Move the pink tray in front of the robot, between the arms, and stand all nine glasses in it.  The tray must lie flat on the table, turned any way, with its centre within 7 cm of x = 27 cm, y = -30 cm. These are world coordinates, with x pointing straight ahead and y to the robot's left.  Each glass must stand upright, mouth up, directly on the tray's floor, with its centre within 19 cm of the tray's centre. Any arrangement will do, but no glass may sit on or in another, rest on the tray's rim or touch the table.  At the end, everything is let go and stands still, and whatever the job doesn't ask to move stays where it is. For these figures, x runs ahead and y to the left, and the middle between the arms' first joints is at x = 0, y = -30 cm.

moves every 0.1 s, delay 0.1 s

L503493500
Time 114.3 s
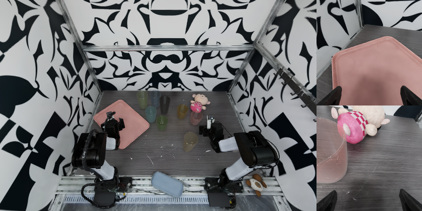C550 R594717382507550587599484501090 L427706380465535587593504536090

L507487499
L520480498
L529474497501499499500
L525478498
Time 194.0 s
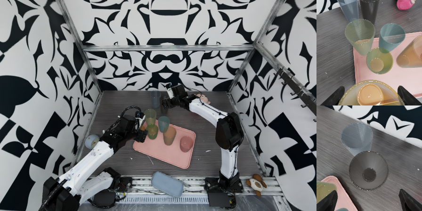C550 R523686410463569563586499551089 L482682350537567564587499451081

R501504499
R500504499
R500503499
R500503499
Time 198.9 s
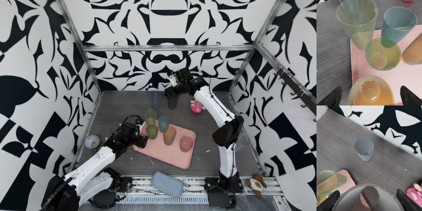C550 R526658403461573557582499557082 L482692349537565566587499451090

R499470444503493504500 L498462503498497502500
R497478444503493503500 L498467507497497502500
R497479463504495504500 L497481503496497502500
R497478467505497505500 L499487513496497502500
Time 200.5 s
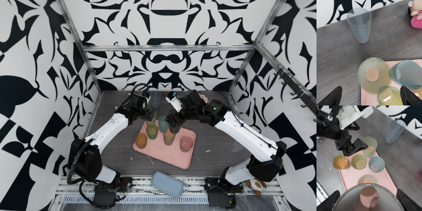C550 R522650352450572549570499572082 L489678383530570565592499460090

R506494465501501503500 L507490537504499499500
R505496458501500503500 L508490547504499499500
R505494466501500503500 L505493537503499499500
R507503476501502503500 L505495536
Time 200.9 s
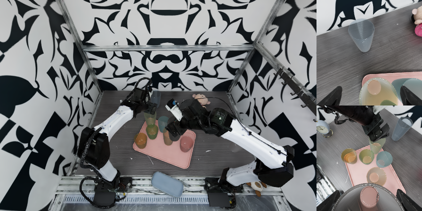C550 R522650340449571547567499574082 L492678394529569567592499461090

R507513483501502503500 L506495537502499499500
R505523482501502503500 L508495545
R501512486502500505500 L505497534
R498509494503501507500 L503502529501499500500
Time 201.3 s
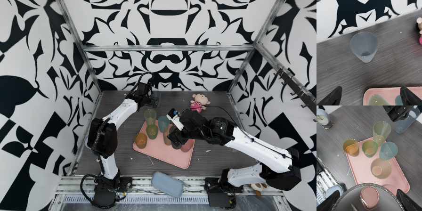C550 R525659333452575545566497575082 L495678407528567568593499463090

R497507501504501508500 L502503525
R497512501503500507500 L503503526
R496510501503500507500 L501504524500499500500
R495505502504500508500 L500503520
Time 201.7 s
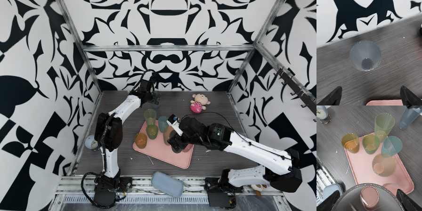C550 R525667333452575546567497574082 L497681414528567569593499463090

R495499501504499508500 L499500515
R496496501504499508500 L498502510
R496495501503499508500 L497504507
R497496501503499507500 L497506506
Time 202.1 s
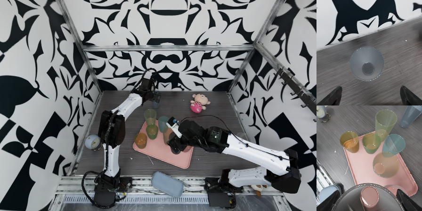C550 R525670333451573546567498574082 L498682418528567569593499464090

R497498500502499506500 L497506507
R496498499502499506500 L497505508
R497498499502499506500 L498503509
R497495499502499506500 L498500508
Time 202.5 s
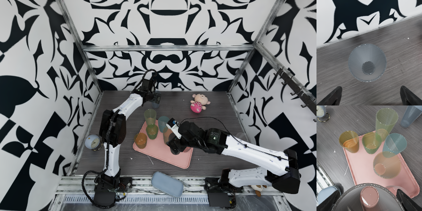C550 R524673333451573546567498574082 L498685418527569568593499464090

R497492499503499506500 L499498507
R497490499503499506500 L498495507
R498490499502499506500 L498494506
R499491500502499505500 L498495506
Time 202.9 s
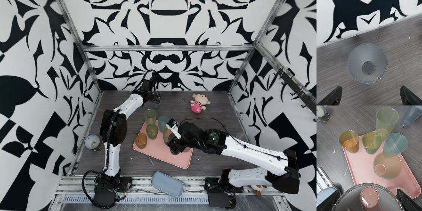C550 R524673333450573547567498574082 L498686419527569568593499464090

R499491500502499505500 L498495506
R498492499502499505500 L499495505
R498495499501499503500 L500496504
R498498499 L501498501
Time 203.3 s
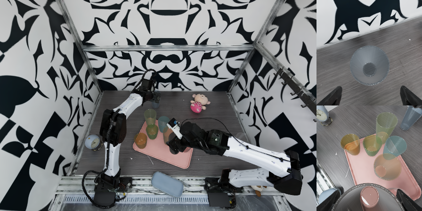C550 R524671333447570548567499575082 L497685420527568568593499464090

hold
hold
hold
R499508500
R499515501
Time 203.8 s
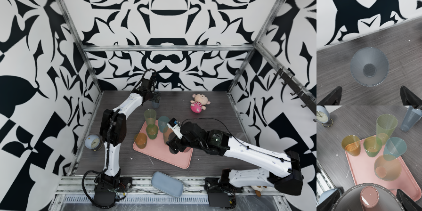C550 R524670333446569548566500575082 L497684420527567569593499464090

R499529501 L501505503
R498538501 L502509505
R497529501 L502509506
R495527502501500503500 L503514511500499500500
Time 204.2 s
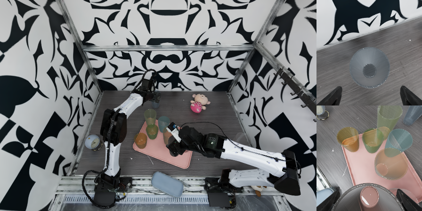C550 R525683333449572546566499575082 L498687421527568568593499464090

R493527504502500504500 L505517517
R494524503502500504500 L505513516
R496524503 L507514521
R494521504501500503500 L508512525
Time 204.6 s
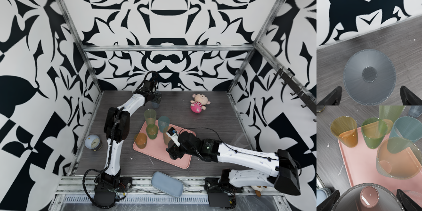C550 R525691333448571547566499575082 L499693425527568568593499464090

R494519504 L509506529
R496518503 L508506525
R496510503 L504504516
R497505503 L502503509
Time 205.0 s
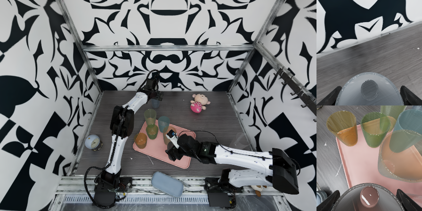C550 R524697333446570547566500575082 L503695436528565571593499464090

R498503503 L499504501497499501500
R500504502 L497505498497499501500
R501505501 L496507495496499501500
R501505501 L496507495496499501500
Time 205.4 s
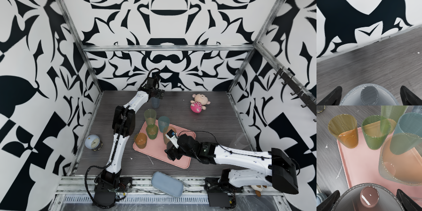C550 R523696333445569548566500575082 L504694438528565571593499464090

R501505501500500498514 L496507495496499501500
R501504501500500499510 L497507496496499501500
R501502500500500499507 L497505497497499501494
R502502499 L498503498498499501494
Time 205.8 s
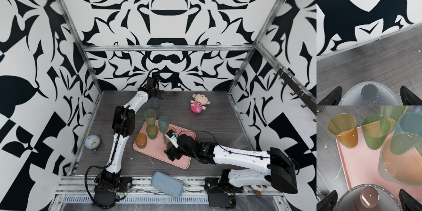C550 R523697334445569548566500575089 L503695437527567569593499464088

R502502499 L499501499499499500489
R502502499 L499499500500499500489
R504496497 L499492498500499500489
R506490496 L498485494500499500494
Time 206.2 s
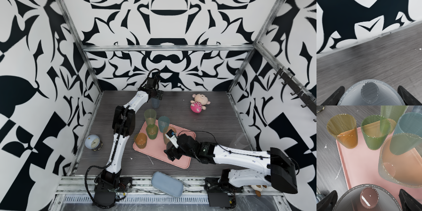C550 R523697334445569548566500575089 L503696436527568568593499464081

R508480494 L495468487501501500494
R507468493 L493452481501502500494
R507456495500503502500 L490433473501505500504
R508453496500506502500 L490414469504508499500
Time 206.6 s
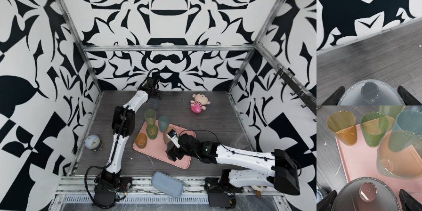C550 R525694333447570547566499575089 L502695433526571566593499464081

R508468496499506500500 L494421477506507498500
R519480500498508499500 L496424479507508498500
R530488506498510498500 L497434479505508498500
R537486510498512499500 L496439475503510499500
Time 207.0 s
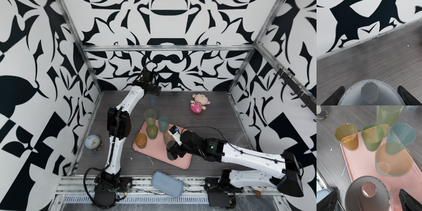C550 R528685332448571548569500573089 L499676428530570565591499459081

R529485509499510500500 L497449479503508499500
R531488509499511500500 L496445476504508499500
R535490510498512500500 L497441473505509499500
R544489514498514500500 L497435469505510498500
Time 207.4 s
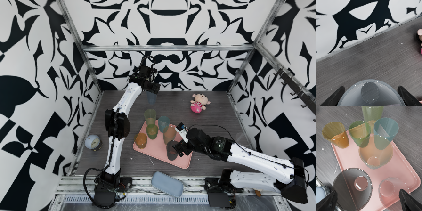C550 R537683336454572553576500565089 L497668423533571562589499454081

R534491509499511500500 L497442474506508498500
R533495506498509500500 L499448467505509498500
R535499507497509499500 L502458460504509499500
R544499510496512499500 L504462454503510499500
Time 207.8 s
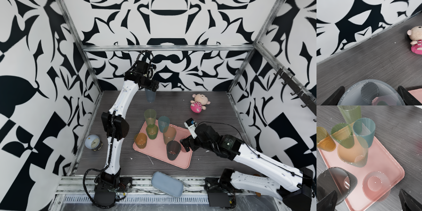C550 R549680341461571558584502554089 L496657417537570561586499449081

R533501505497508499500 L504469462503509499500
R531503500496507498500 L508475463504509498500
R534504500496507498500 L511483461504510498500
R543504502496510498500 L514489455503510498500
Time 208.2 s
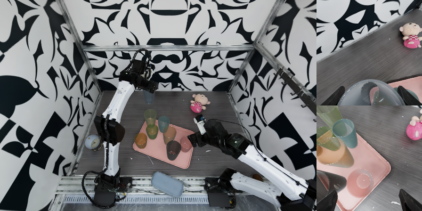C550 R561680344469573561590502543089 L494654406539572557584498445081

R533503500497507498500 L515481468507509497500
R530503495496506498500 L515476468509509496500
R532505494495506499500 L515477465509510496500
R542504496495510499500 L515483456508511497500
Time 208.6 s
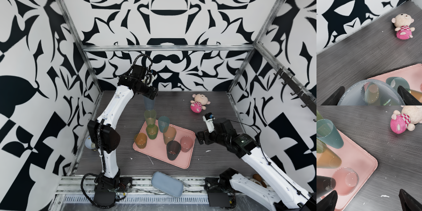C550 R573680347478574563595502531089 L496654396542573554580498441081

R531502495497507499500 L515481465508510497500
R527503491496505499500 L515481465508510496500
R528503489496505499500 L514483463507510496500
R539503489496509500500 L514490454506511497500
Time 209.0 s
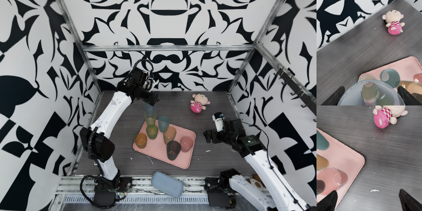C550 R586680347487576564598501518089 L499653385546572552576498435081

R527502490497505500500 L513488464506509497500
R522502488496503500500 L513486464507509496500
R521502487496502500500 L513487463506509496500
R530501486496506500500 L513493455505510497500
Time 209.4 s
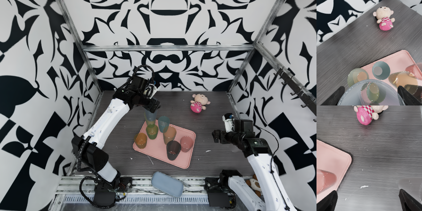C550 R598680345495577564600501507089 L501653373550571549571499430081

R520498488498504500500 L512491465505509497500
R517497488499502501500 L510491465505508496500
R518495487499502501500 L510493463504508497500
R527495485499505501500 L511497454503508497500
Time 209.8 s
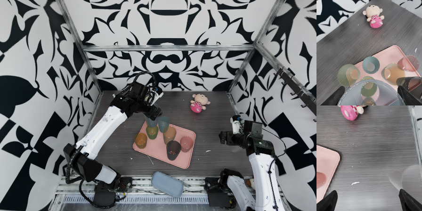C550 R606681342502578562600500498089 L503653363554570546566499425081

R516494489 L509494464504507497500
R515496490499500501500 L506498465503505497500
R519498489499501501500 L506504465502505497500
R527499487498505501500 L507510460501505498500
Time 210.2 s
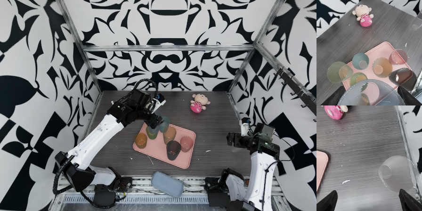C550 R618682337509580560599499487089 L506654350557570542560499420081

R526501488499504501500 L508514468502506497500
R519501491500501501500 L506515481504504496500
R515502493500500501500 L504517491504503496500
R511502495501500501500 L506514495504503496500
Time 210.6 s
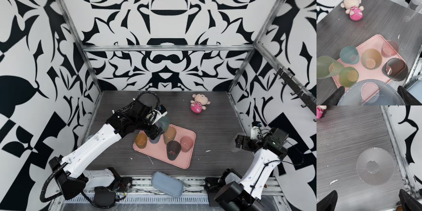C550 R629684333515581556597498477089 L506661341559572537555498417081

R508502497501499501500 L507508496505503495500
R504501499 L507501496505503494500
R501503501501498502500 L506500497505503494500
R499505502501498502500 L506500498505502495500
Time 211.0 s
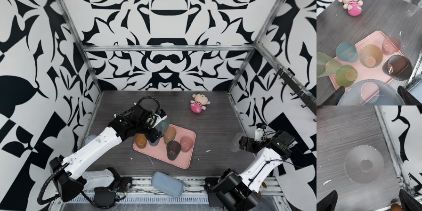C550 R632685331517581556597497475089 L507665340559572538555499416081

R498507501501499503500 L506502498504503495500
R498509500501499503500 L506503497504503496500
R499508500502499503500 L506502497504503495500
R498507501502499503500 L505501497504503495500
